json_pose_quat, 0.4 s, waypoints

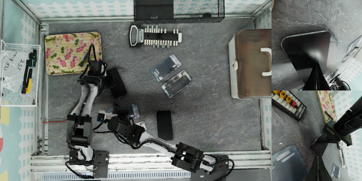R 272 178 78, 68 39 -62, 72 -20 67, 0. L 391 192 27, 10 -49 -87, 35 -80 49, 0. Camera 218 79 1457, 9 0 -100, 3 -100 0
{"right": {"position": [0.272, 0.178, 0.078], "rotation": [0.106, 0.646, 0.625, 0.425], "gripper": 0.000}, "left": {"position": [0.391, 0.192, 0.027], "rotation": [0.257, 0.948, 0.188, 0.002], "gripper": 0.000}}

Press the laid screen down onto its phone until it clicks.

{"right": {"position": [0.272, 0.178, 0.079], "rotation": [0.107, 0.647, 0.624, 0.425]}, "left": {"position": [0.381, 0.198, 0.004], "rotation": [0.227, 0.953, 0.201, -0.026]}}
